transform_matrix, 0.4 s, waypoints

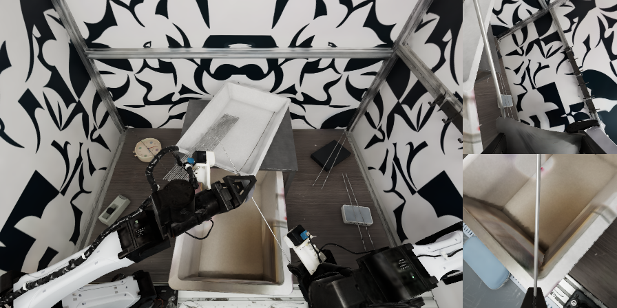R 32 -109 279, 38 47 -80, 63 -76 -15, 2. L 189 8 405, 57 -81 -14, -30 -36 88, 61. Camera -106 48 903, 61 -1 -79, 0 -100 1
right matrix: 0.675 0.633 0.379 0.032 0.450 -0.760 0.469 -0.109 0.585 -0.146 -0.798 0.279; gripper: 0.002
left matrix: 0.764 -0.301 0.570 0.189 0.462 -0.363 -0.810 0.008 0.451 0.882 -0.138 0.405; gripper: 0.061

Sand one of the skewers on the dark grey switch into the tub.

right matrix: 0.684 0.620 0.385 0.033 0.423 -0.767 0.483 -0.108 0.595 -0.167 -0.786 0.283; gripper: 0.000
left matrix: 0.774 -0.273 0.571 0.159 0.448 -0.400 -0.799 -0.017 0.447 0.875 -0.187 0.363; gripper: 0.057
